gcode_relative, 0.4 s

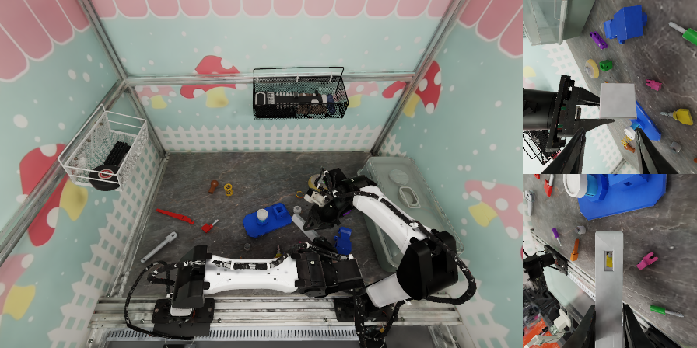R 228 -124 160, -14 56 -82, 20 -79 -58, 24. L 142 -133 206, 72 -27 -64, -52 41 -75, 48. Camera -115 47 883, 63 -1 -78, -1 -100 0

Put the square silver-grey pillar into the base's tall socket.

T1 G91 G1 X0.0 Y0.0 Z0.0 A0.0 B0.0 C0.0 S10.6
T2 G91 G1 X0.2 Y-0.5 Z-0.7 A0.2 B0.0 C0.0 S47.5
